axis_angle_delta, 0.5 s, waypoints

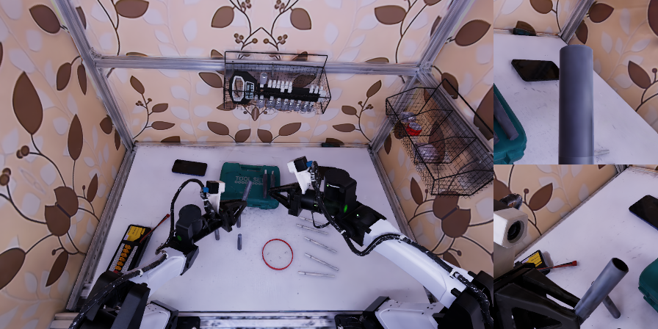R 299 -9 287, 41 87 -26, 74 -49 -46, 3. L 309 84 208, 60 -80 -9, -66 -55 52, 13. Camera -107 92 909, 63 -3 -77, -2 -100 3

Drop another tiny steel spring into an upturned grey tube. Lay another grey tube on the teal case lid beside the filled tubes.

right position: -0.6 0.4 5.5; rotation: 0.56 -0.71 0.43 18.4; gripper: 0.0
left position: 0.7 -1.2 4.3; rotation: 0.02 -1.00 -0.02 29.8; gripper: 0.0
